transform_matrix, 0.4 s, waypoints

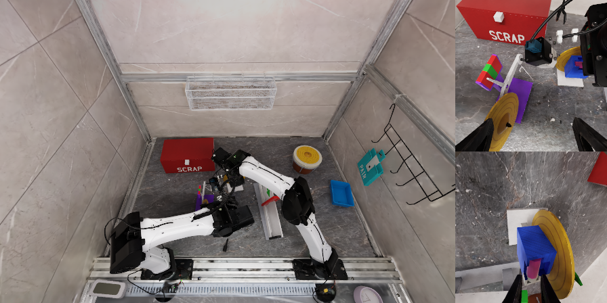R 363 25 119, 34 -8 -94, 91 27 31, 21. L 216 106 173, 76 20 -62, 26 -97 0, 87. Camera -116 60 901, 64 0 -77, 0 -100 0
right matrix: -0.225 0.913 0.340 0.363 0.960 0.268 -0.084 0.025 -0.168 0.308 -0.936 0.119; gripper: 0.021
left matrix: 0.599 0.259 0.757 0.216 0.165 -0.966 0.200 0.106 0.783 0.005 -0.622 0.173; gripper: 0.087

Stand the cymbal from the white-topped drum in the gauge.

right matrix: -0.223 0.915 0.337 0.348 0.959 0.268 -0.092 0.025 -0.175 0.302 -0.937 0.154
left matrix: 0.601 0.251 0.759 0.216 0.149 -0.968 0.203 0.107 0.785 -0.009 -0.619 0.173; gripper: 0.088
